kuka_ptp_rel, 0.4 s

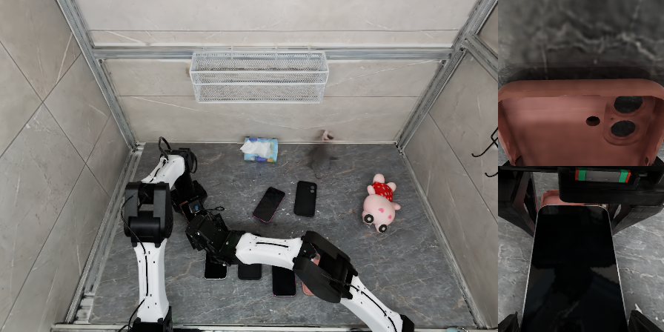R joints 65 140 105 -6 27 19, 336 232 47, 70 41 -59, 53 -85 3, 71. L joints -2 132 105 -68 3 -33, 423 286 14, -9 -5 -99, 53 -85 -1, 75. Camera -108 68 899, 63 1 -77, 1 -100 0

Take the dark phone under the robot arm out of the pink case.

R: PTP_REL {A1 3.21, A2 -10.45, A3 -12.86, A4 3.49, A5 3.21, A6 0.90}
R: GRIP(56.7)
L: PTP_REL {A1 -0.29, A2 -0.19, A3 1.04, A4 -0.86, A5 0.22, A6 -0.02}
L: GRIP(56.4)
